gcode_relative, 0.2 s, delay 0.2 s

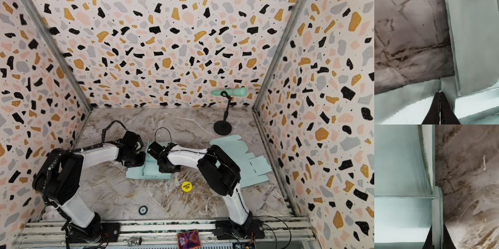R 278 -5 24, 27 -2 -96, -2 -100 1, 5. L 310 150 24, 21 -28 -94, -3 -96 28, 0. Camera -142 -67 858, 66 -3 -75, -2 -100 1

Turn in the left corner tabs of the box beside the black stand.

T1 G91 G1 X0.0 Y0.0 Z0.0 A0.0 B0.0 C0.0 S1.1
T2 G91 G1 X-0.2 Y2.4 Z1.0
